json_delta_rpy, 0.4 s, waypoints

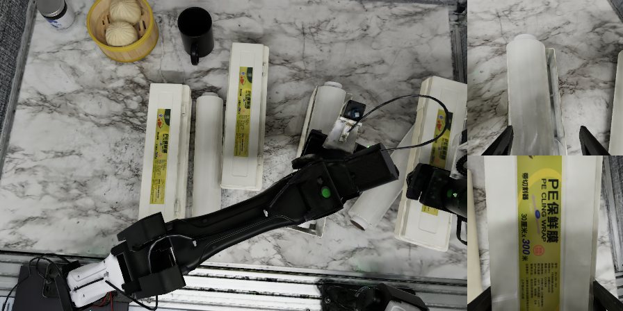R 247 -377 151, 32 -9 -94, -23 -97 1, 83. L 328 -194 127, 65 -25 -72, -29 -96 7, 62. Camera 143 -1 780, 21 2 -98, 7 -100 0

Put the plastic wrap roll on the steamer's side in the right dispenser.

{"right": {"position": {"x": 3.9, "y": 1.6, "z": 3.7}, "rotation": {"roll": 0.3, "pitch": -1.0, "yaw": 0.7}, "grip": 0.75}, "left": {"position": {"x": 4.1, "y": 15.0, "z": -10.3}, "rotation": {"roll": 1.6, "pitch": -0.9, "yaw": 4.6}}}
